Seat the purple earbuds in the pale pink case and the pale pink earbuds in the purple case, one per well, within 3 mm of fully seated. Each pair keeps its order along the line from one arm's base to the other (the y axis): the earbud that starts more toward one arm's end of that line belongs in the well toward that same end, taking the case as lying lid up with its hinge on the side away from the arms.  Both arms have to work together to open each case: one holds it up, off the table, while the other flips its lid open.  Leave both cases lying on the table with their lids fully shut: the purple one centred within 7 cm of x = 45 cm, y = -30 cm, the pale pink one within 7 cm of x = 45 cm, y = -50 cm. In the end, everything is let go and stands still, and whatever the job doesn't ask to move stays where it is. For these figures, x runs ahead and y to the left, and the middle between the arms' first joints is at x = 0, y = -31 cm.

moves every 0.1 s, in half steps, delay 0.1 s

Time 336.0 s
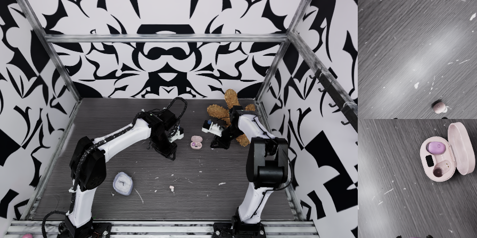C551 R543702372448585504535517592019 L495698351529595488573470438034

R485498549536458541500 L479552422485462554500
R476500538534460540500 L476558430484464552500
R473500528530466537500 L475558439484466550500
R474498521527472534500 L476548451488472546500
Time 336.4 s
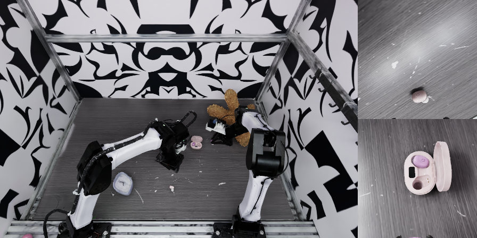C551 R543705380434575504514508599019 L497703339514598483584479451035

R480492515519482527500 L475530471495478535500
R482492514516484524500 L474524474496482532500
R482492514513488521500 L472522475497484529500
R483496511510488520500 L474524474495488530500
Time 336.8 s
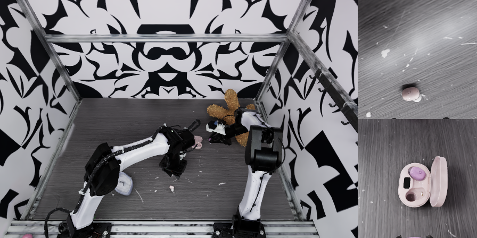C551 R541706382427568503503499600019 L498706334506598480591486460035

R483498507508490519500 L474526474494490528500
R484498504508492519500 L473524476496490528500
R486494503506494515500 L471520482497492525500
R486496503504496516500 L471518482497492525500
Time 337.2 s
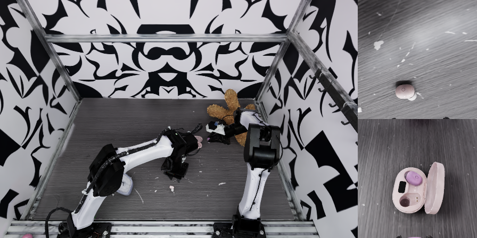C551 R540708384424565501497495600019 L499708331502598478593490464035

R487496505504496516500 L473518481497494525500
R487498505504496516500 L473520481497494525500
R490496502503498512500 L470518484498496522500
R491492499500498511500 L469516489498498522500
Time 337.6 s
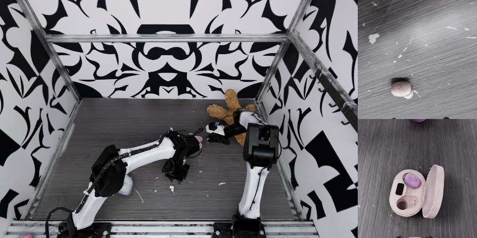C551 R539709384422562501495492600019 L499709329500597477594492467035

R491488499500500511500 L469514493499498520500
R491490499499502509500 L469514493499498520500
R491490499497502510500 L467514494499500520500
R493494499497502508500 L467514494499500520500
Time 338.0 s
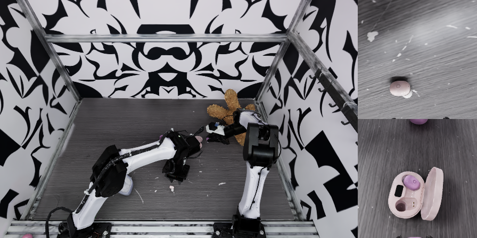C551 R539708385421561501494491599019 L499709329499597477594493468035

R495496498 L472512494498500516500
L481508495498500512500
L487504495500500506500
L492502497
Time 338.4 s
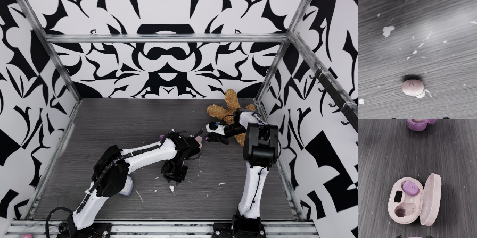C551 R538707385419559501495491599019 L496711329493597476595499468035

L497502497
hold
hold
hold
hold
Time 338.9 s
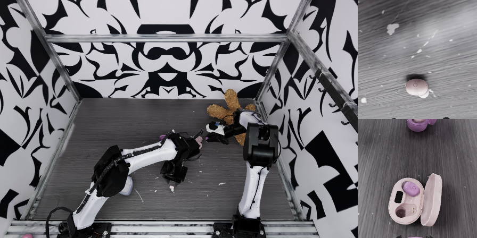C551 R538707385419558501495492600019 L495711328491597476595501468035

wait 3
R498502496 L501502502
R498502494 L500508504
R487504490501502497500 L499520507500496496500
R479506487 L499528509500496494500
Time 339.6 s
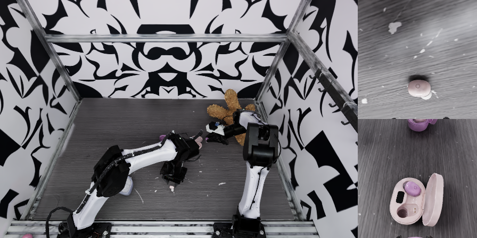C551 R538708384419558500495493600019 L495712328490597476595502468035

R467500492506504498500 L501534508500496494500
R456486503512502497500 L508532510501496491500
R451476513516502496500 L510528509503496490500
R456478518516502498500 L509526505501496493500
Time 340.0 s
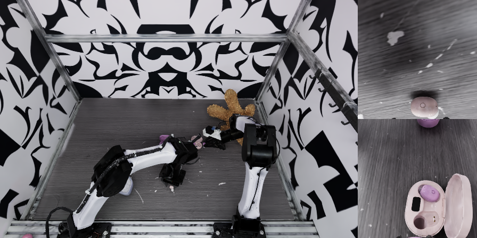C551 R533713380419558498497499600019 L493718327490596475595502468035

R472480520516502498500 L511514506501496493500
R482486520514502498500 L511508506501498493500
R489490520514502498500 L510506504500498494500
R489494515514500498500 L507504501
